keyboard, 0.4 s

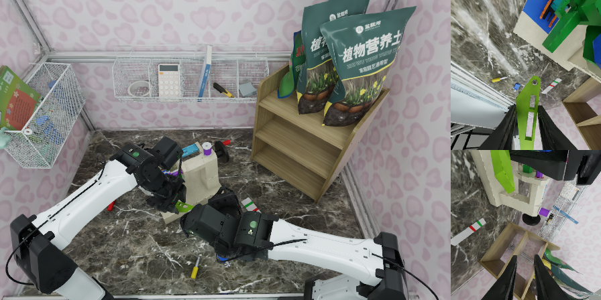R -6 612 356, -6 45 89, -31 -86 42, 27. L -144 688 362, 28 96 2, 43 -14 89, 31. Camera 879, -1 77 64, 100 1 0

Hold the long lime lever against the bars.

R> a37 f12 s22 k1 q8 l6 x1 L> x31
